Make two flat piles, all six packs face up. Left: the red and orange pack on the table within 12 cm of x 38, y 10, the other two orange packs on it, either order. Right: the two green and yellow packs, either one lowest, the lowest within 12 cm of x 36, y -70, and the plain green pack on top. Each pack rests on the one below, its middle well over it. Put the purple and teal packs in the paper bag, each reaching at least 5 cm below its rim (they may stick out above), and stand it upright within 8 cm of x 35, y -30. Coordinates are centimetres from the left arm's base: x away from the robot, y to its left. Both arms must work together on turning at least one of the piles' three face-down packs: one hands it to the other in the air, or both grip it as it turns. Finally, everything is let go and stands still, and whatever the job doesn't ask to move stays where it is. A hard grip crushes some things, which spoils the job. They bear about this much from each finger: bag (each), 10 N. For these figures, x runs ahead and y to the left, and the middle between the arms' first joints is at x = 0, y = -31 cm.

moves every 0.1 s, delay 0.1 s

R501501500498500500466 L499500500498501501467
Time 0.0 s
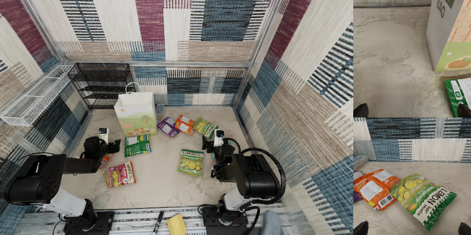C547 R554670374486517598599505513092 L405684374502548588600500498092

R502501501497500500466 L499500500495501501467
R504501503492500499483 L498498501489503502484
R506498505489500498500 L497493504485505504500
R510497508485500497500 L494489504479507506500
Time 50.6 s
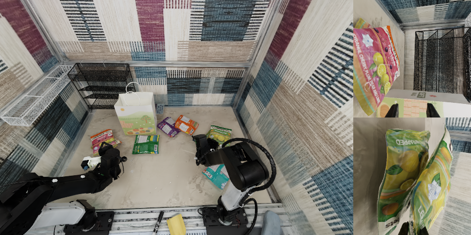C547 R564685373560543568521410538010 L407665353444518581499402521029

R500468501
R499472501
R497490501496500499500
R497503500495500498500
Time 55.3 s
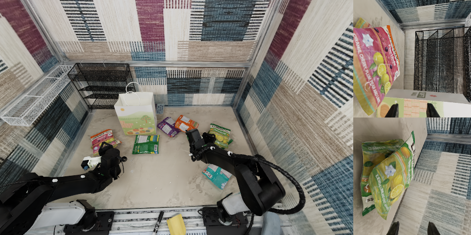C547 R555666368560541569522409535029 L408665353444518581499402521029

R500493494497500499500
R499491497
R499490499
R499490500
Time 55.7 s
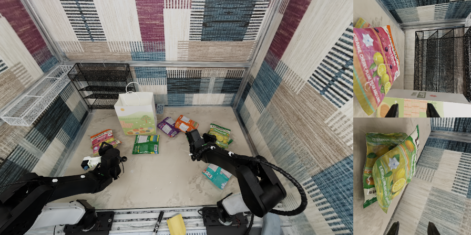C547 R556667366561543567520410539029 L408665353444518581499402521029

R498490501
R498491501
R499494500
R500498499
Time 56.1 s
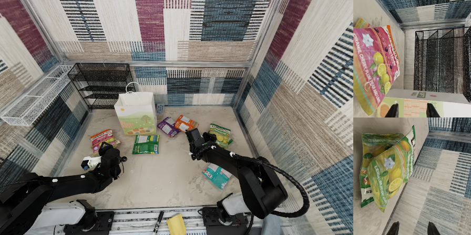C547 R555664367560542567521410538029 L408665353444518581499402521029

hold
hold
hold
hold
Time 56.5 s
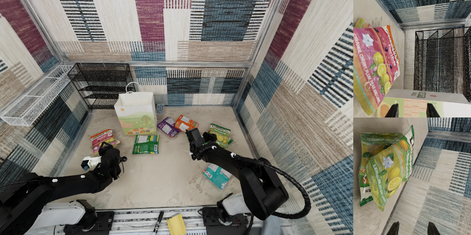C547 R555664366560542567521410538029 L408665353444518581499402521029

R496502501498500504540
R492503502497501507540
R482505504494502515539
R473512505489503522519
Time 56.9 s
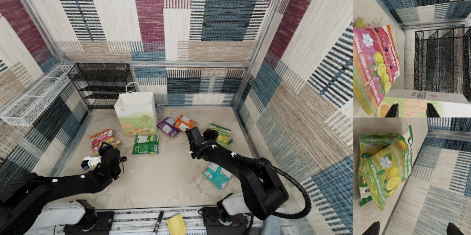C547 R555662367560544567525410537073 L408665353444518581499402521029

R464521504483505530509
R459529500479506536500
R455533496476507540500
R453535492474508543500
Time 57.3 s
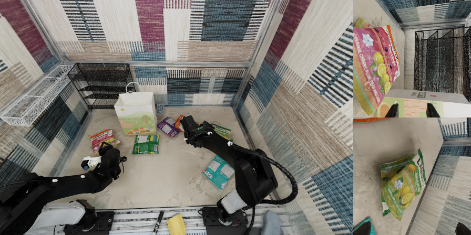C547 R544661372547564560550424542087 L408665353444518581499402521029

R452534492472509545500
R450533492472509546500
R448531493472509547500
R444529492472509548500
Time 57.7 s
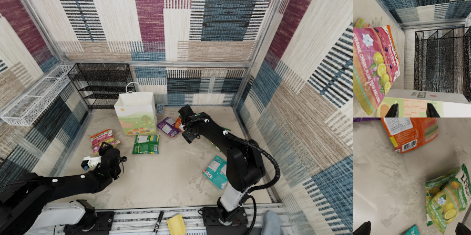C547 R530665374519588543578460548087 L408665353444518581499402521029

R441526494472508549500
R439523495473508550500
R439519497474508550500
R438515499475508550500
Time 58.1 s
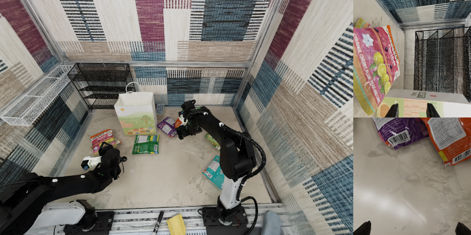C547 R516671374482596521590508542087 L408665353444518581499402521029

R439510503478507550500
R440506506480507549500
R445503507482506546500
R449505504482505543500
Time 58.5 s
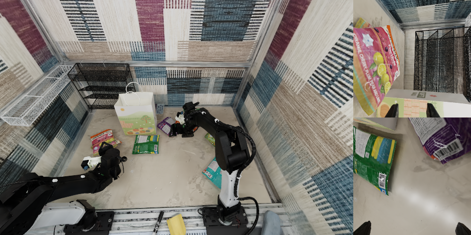C547 R501674376445583508582551527087 L408665353444518581499402521029

R454507502482505541500
R457507503482504540500
R461504503484503538500
R464501504487503535500
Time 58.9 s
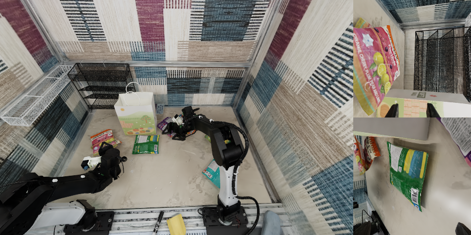C547 R489677378421562503562578509087 L408665353444518581499402521029

R473498502491501529500
R478496500494499523500
R485495498497496517500
R490497495498495512500
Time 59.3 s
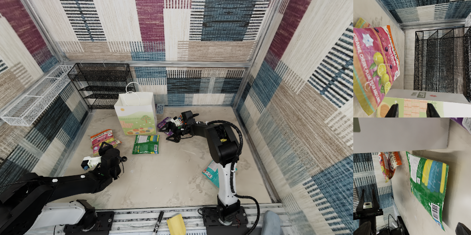C547 R482678380410543505543590497087 L408665353444518581499402521029

R494502492498494508500
R496507490498494506500
R497509490498494505500
R497509490498494505500
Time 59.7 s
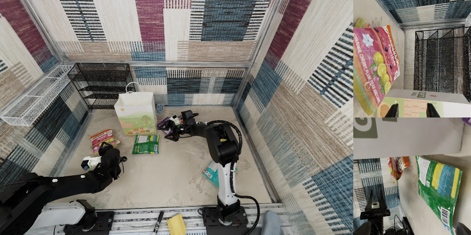C547 R480675381408539505539592498087 L408665353444518581499402521029

R498509490498495504500
R499505492498496503500
R499500496500498502500
R499497499
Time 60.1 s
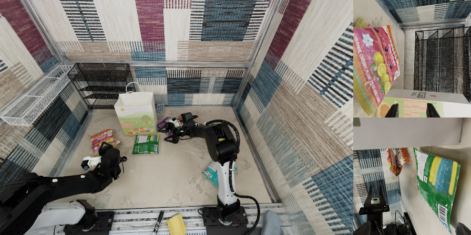C547 R480678379407536500536593497087 L408665353444518581499402521029

hold
hold
hold
hold
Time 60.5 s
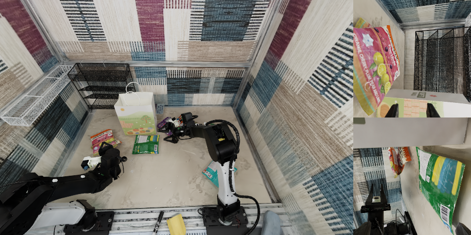C547 R480678379406535500535594498087 L408665353444518581499402521029

R500503500
R499506500
R496514501501500499500
R494523502502499498500
R492530502
R491532503502500497500
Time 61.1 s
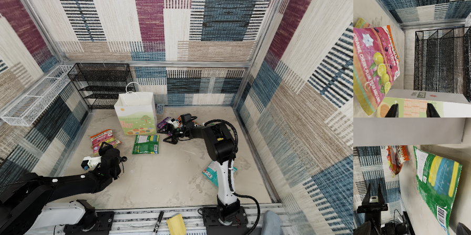C547 R479681378406535499535594498087 L408665353444518581499402521029

R490523504503500498500
R490515506504501498500
R487508508504502499500
R485504509504503499500
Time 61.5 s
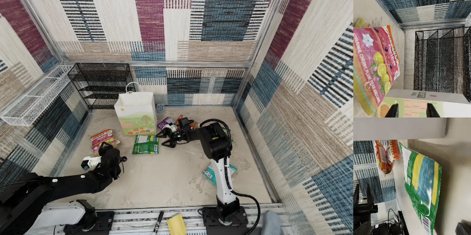C547 R475689377407536496536593498087 L408665353444518581499402521029

R482502510503503499500
R479502511502503498500
R480502512502504498500
R482502512501504498500
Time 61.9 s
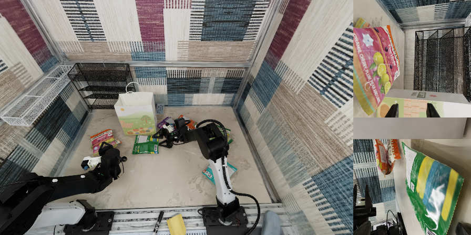C547 R470689376406535496535594501087 L408665353444518581499402521029

R487502511501504498500
R491502513501504498500
R495501512501504498500
R497500512501504498500
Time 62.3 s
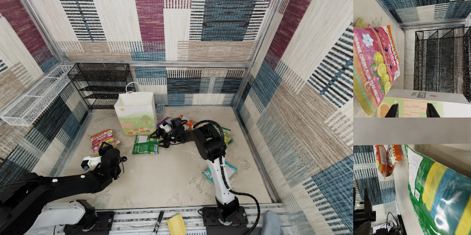C547 R466689376406535496535594501087 L408665353444518581499402521029

R498500511501504498485
R497500511501504498485
R497500510501504498476
R497499510501503499484
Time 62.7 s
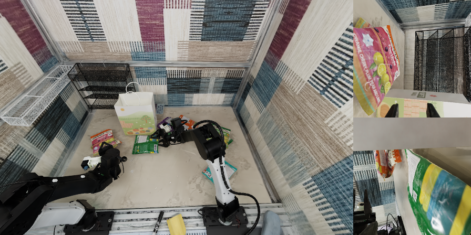C547 R466689377407536497536593500069 L408665353444518581499402521029

R497498509502503499476
R497498509502503499484
R497497508502502499492
R498496507
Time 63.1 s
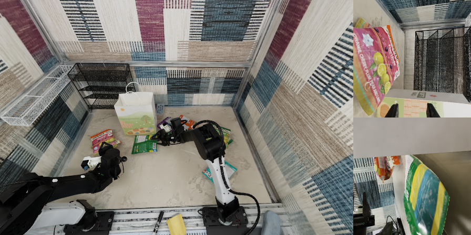C547 R465690378407537498537593499042 L408665353444518581499402521029

R499498504
hold
R501502499499500500483
R501502499499500500483
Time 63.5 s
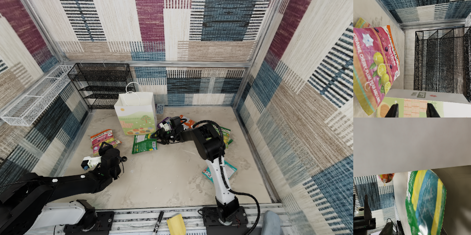C547 R465689379407537500537593501037 L408665353444518581499402521029

R501502499499500500492
R501501499
hold
hold
R501501499500500500484
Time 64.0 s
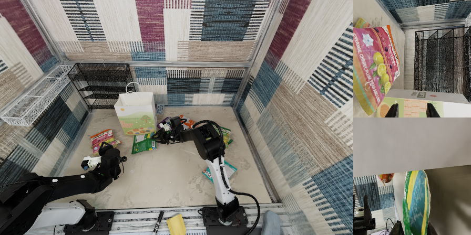C547 R465689379407537500537593501025 L408665353444518581499402521029

R501501499500500500484
R501501499500500500492
hold
hold
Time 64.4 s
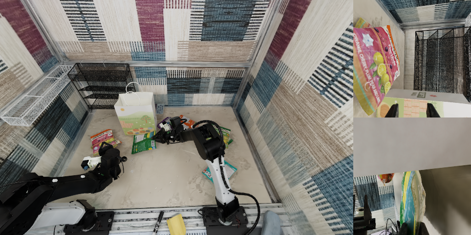C547 R465689379407537500537593500011 L408665353444518581499402521029

hold
hold
hold
hold
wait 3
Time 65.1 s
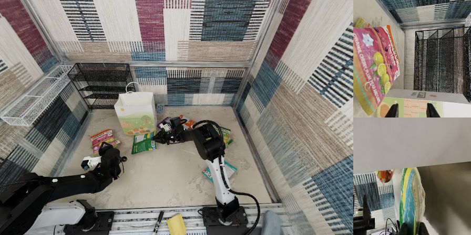C547 R465689379407537499537593500011 L408665353444518581499402521029

hold
R501495500
R502491499
R504480496
R507469494
R509452492
R510437492
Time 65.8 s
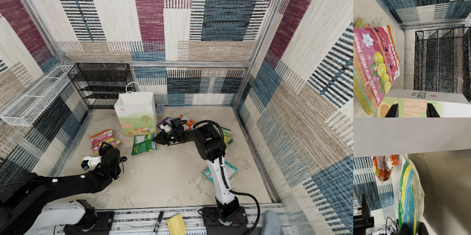C547 R466689377408538498538592497011 L408665353444518581499402521029

R510428492504499502500
R512428492505499502500
R516436491506498499500
R519442491507497496500
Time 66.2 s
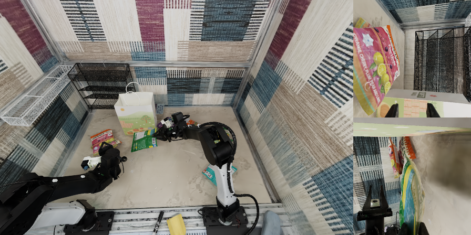C547 R469674374408538499538592499011 L408665353444518581499402521029

R523447493510496492500
R526446496515495489500
R532449498521493484500
R537454498524491480500
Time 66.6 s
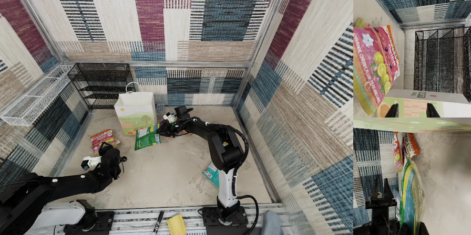C547 R475663374411546499546589507011 L408665353444518581499402521029

R543461497527489476500 L501494503499502502514
R547468495528488472500 L501489506497504504514
R552471494529486470500 L504471515493509510507
R555471494531485470500 L506456522490513515500
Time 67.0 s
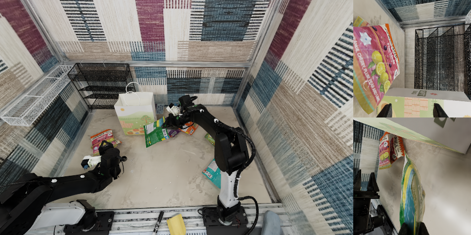C547 R485654376423564506562571533011 L408664355446518582501403522043

R561469496533481471500 L508443530485519522500
R566468497534478472500 L511443534479523529500
R569467499535474473500 L513451536474527534500
R570467499536470473500 L516460537472529536500
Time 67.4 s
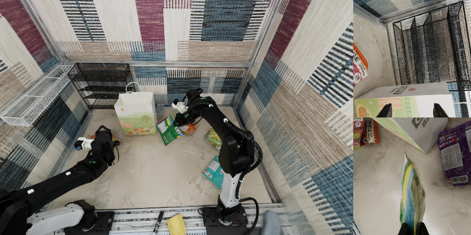C547 R502650378441579516569539561011 L409643365455516588521406528043

R569468498538469475500 L517470536471530537500
R567468499540468477500 L518478537470531537500
R564470498542469480500 L518486536470530537500
R561475500544470482500 L518487534472530535500
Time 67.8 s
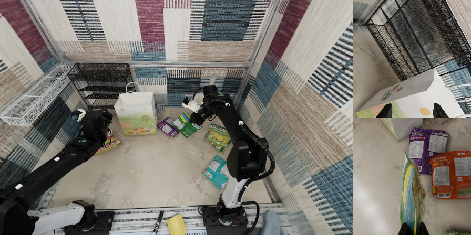C547 R524645380452582530554500584011 L412627378470526592557427539043

R553478504545472484500 L517492531474529534500
R546477508546473486500 L516494530475529533500
R536474510546476487500 L514502529476528532500
R530472511546479487500 L513506528476528532500
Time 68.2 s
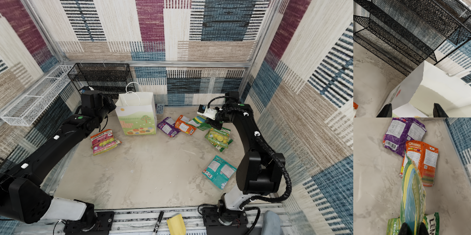C547 R545646381456575549532462587011 L416621391484541590584459534043

R524471510546483488500 L511511524478525529500
R522470511546487488500 L510512521480523526500
R521469511546489488500 L506511512485518520500
R522466512546491488500 L503508507489514515500
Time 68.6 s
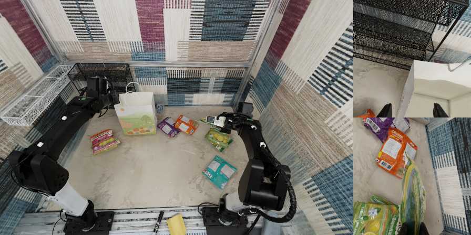C547 R556648382456559568516431571011 L419623401491555583598489518043

R523464513547492487500 L500505501494508509500
R523462512548492487500 L500500500497505505500
R521460510546492487500 L499498500500502502500
R518459509544493487500 L499496501
